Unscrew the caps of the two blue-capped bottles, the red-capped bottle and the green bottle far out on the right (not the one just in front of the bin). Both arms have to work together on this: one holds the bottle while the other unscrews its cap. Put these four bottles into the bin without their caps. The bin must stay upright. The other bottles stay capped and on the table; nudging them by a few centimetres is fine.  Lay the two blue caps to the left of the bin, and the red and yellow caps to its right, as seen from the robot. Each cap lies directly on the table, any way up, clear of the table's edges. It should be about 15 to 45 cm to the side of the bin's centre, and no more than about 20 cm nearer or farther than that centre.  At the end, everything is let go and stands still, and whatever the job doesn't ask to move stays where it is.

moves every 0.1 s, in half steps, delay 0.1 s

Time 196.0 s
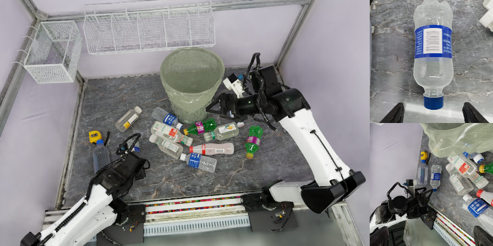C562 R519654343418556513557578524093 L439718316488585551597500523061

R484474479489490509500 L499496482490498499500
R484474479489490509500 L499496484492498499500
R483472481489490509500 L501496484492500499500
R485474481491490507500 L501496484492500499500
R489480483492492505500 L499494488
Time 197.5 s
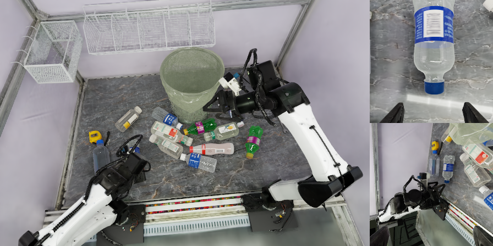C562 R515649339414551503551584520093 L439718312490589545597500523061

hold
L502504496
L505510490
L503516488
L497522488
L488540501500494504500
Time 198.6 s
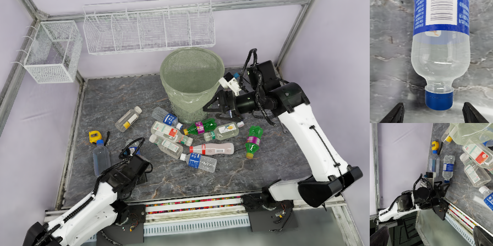C562 R515649339414551503551584520093 L438729312486590542597503526061

L508524525508508495479
L507514517506506496479
L505508508504506496488
L502508502
L500510500
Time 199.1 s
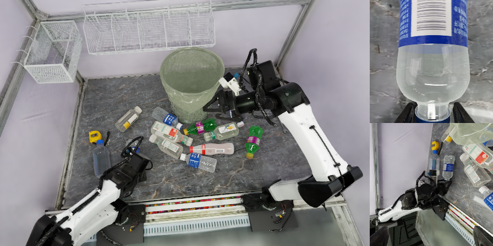C562 R515649339414551503551584520093 L439732316489589544597501524040

L496510498
L498508498500500500486
L500504498500500500486
L500502500500500500493
hold
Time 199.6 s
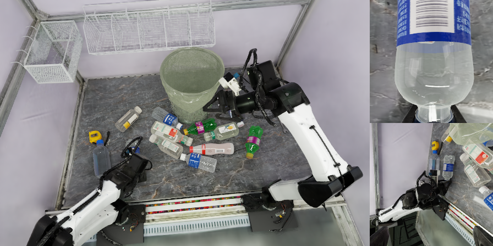C562 R515649339414551503551584520093 L439733316489589544597501523029

hold
hold
L500500498500500500472
L500500498500500500472
L500500498500500500473
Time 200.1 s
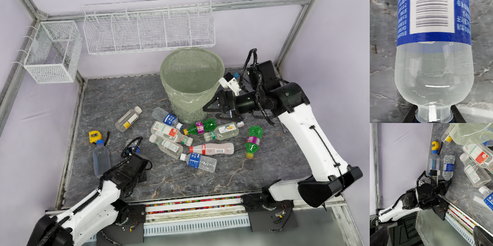C562 R515649339414551503551584520093 L439733316489589545597500523028

L500500498500500500473
L498500498500500500473
L498476500
L498452500
L500414500
L504384504
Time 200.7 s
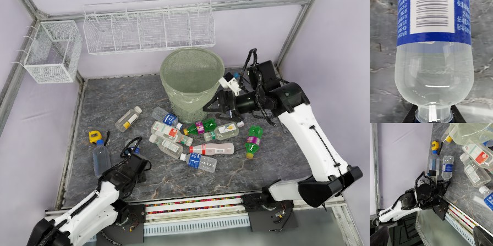C562 R515649339414551503551584520093 L439730315489589545597500523028

L514378505504510502490
L518388497506520506490
L534404499511530511490
L542408507519536512490
L555412518525540512490
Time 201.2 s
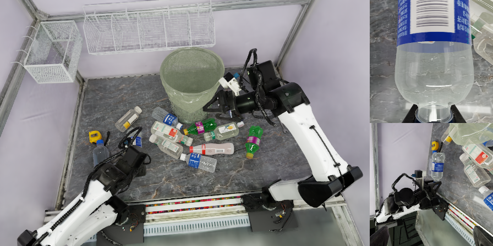C562 R515649340414551503551584520093 L445708318497586552599497511028

L560410527531540508490
L570412532536540507490
L578410534538540505490
L588408535540540505490
L594404535542540501490
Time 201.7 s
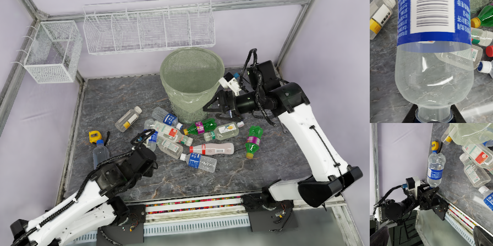C562 R515649340414551503551584520093 L458695320511577563598502481028

L598402532542540501490
L598400530544540499490
L600400528544540499490
L600400526544540499490
L590406523544536499490
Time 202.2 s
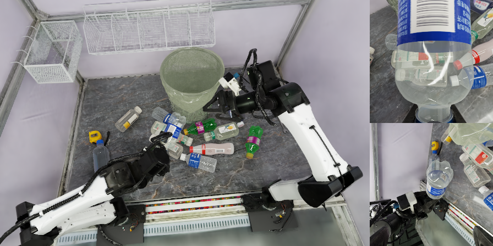C562 R515649340414551503551584520093 L476685322527565571588513455028

L582410523542534499490
L555428520532522497490
L535440517525512494490
L521450514517504491490
L517456511513502491490
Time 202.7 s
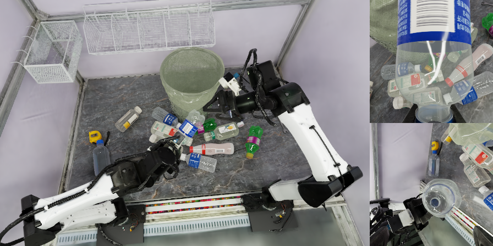C562 R515649340414551503551584520093 L486678324538555574578524443028

L515460509511500491490
L513460509509500489490
L511466507507500491490
L508478505505500492490
L504490502
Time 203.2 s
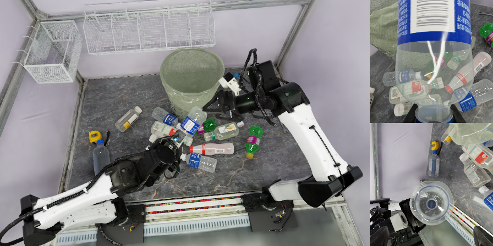C562 R515649340414551503551584520093 L488673325540551576579524443028

hold
hold
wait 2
R474512500502500498500
R446524498
R446524500
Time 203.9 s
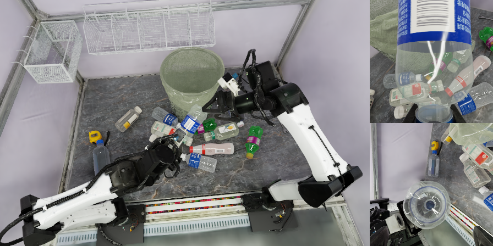C562 R513650339415552502551583521093 L488672326541549577579523443028

R447520510502506500500
R448518520504510500500
R452518518504508502500
R459516515502508502500
R478504518502508502500
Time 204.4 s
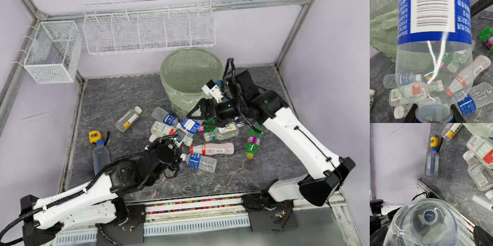C562 R502657338416554501553582522093 L488672326541549577579523443028

R491494515504506502500
R497490512502506502460
R499490508502504502460
R500490506502504502460
R500492506502504502460
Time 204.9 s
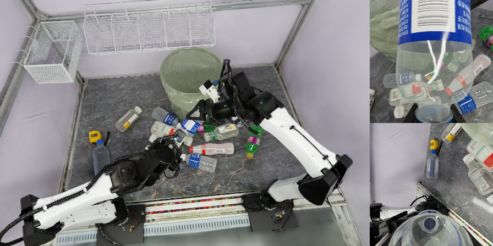C562 R500658339416553503553582522061 L488673326540550577579524443028

R500492506502504502460
R500492506502504502460
R500492506 L498500500500500500535
R500492504 L498500500500500500535
R500492504 L498500500500500500529
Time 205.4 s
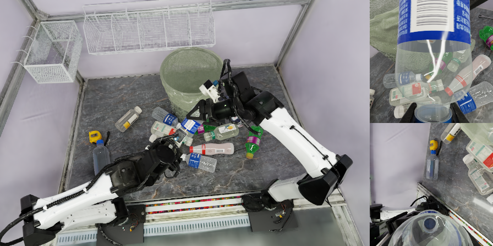C562 R500658340416553504553582521060 L488673326540550577579524443047

R500494496
R502496494
R502498494
R508508497489500507490 L498498498512508495500
R512518501479504514490 L496496498523516490500
R516528501468506522490 L496496496531524484500
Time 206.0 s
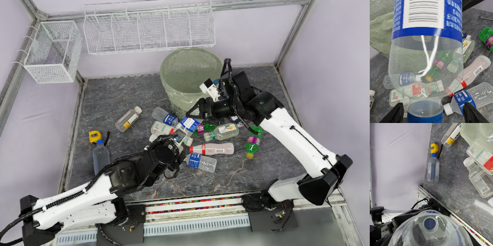C562 R500658340415552505552583519060 L488673325542548577578524442062

R516528503464508525490 L502492498535528483500
R510520501466508529490 L508484501538530479500
R506512498467506532490 L512480499540534477500
R500498498478504526490 L516478497529528482500
R500496498480502527490 L516474495527528482500
